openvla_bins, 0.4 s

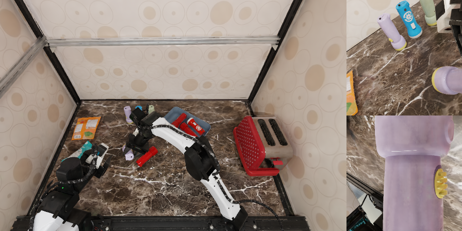R -203 181 839, -60 72 34, 78 46 42, 41. L -297 160 773, 22 -46 86, 82 56 8, 63. Camera 885, 0 -64 -77

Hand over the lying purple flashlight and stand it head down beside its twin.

135 121 124 88 129 136 58 156 143 124 146 136 162 167
